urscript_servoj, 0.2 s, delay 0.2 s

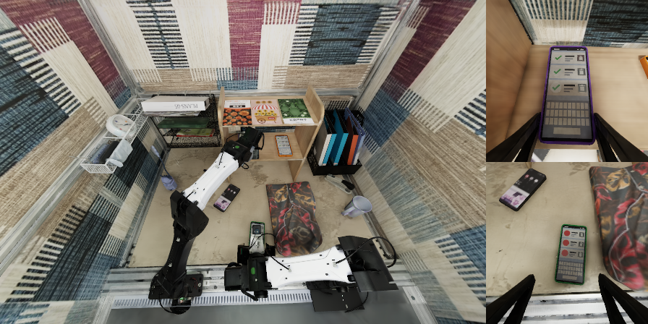R joints 91 100 67 -60 40 94, 110 -11 92, 63 -4 -77, -5 -100 1, 89. L joints -38 128 135 -54 -26 -28, 498 9 235, 73 -4 -69, -2 -100 3, 70. Camera -24 37 799, 63 -2 -78, -5 -100 -1
servoj([1.5824, 1.7448, 1.1725, -1.0443, 0.7049, 1.6404]) # right
rq_move(1) # right
servoj([-0.6685, 2.2367, 2.3511, -0.9475, -0.4470, -0.4802]) # left
rq_move(56) # left

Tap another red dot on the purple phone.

servoj([1.6153, 1.8419, 1.1921, -1.1017, 0.8037, 1.8215]) # right
servoj([-0.6569, 2.2439, 2.3187, -0.9390, -0.4501, -0.4565]) # left
rq_move(99) # left
